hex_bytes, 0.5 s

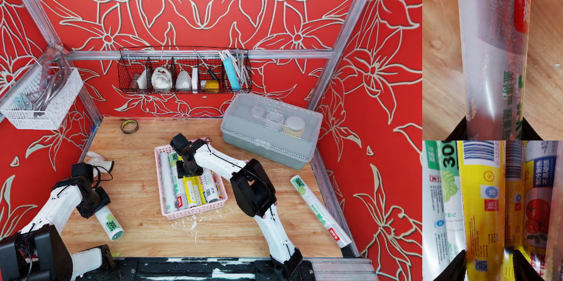R -108 812 495, -21 95 21, 96 16 24, 49. L -442 818 348, -15 98 16, 72 0 69, 48. Camera 874, 0 77 64, 100 1 0

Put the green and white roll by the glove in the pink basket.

80D94E3AA74684171C63285EFA33F74C9966BBFA41
